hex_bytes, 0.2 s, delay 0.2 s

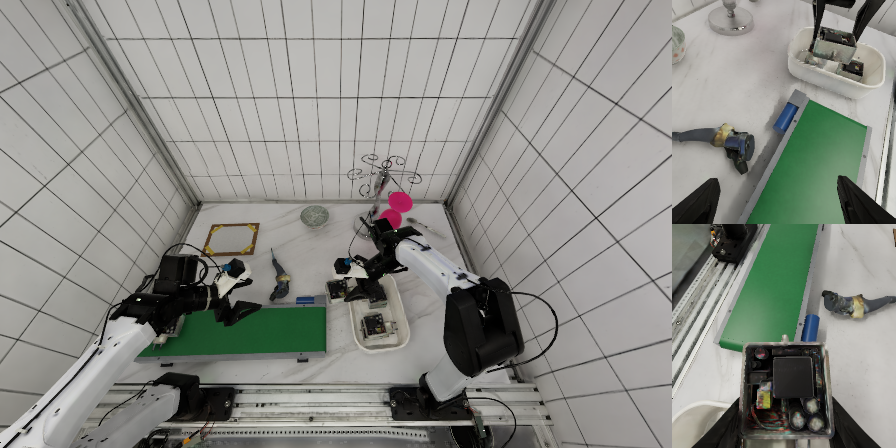R 24 646 307, -72 67 -20, -24 4 97, 59. L -227 617 277, 73 60 34, 48 -9 -87, 82. Camera 800, 0 76 65, 100 0 0

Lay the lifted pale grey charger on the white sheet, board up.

8AB85A8BD80E8387F385F87482D88F78584987B1FF
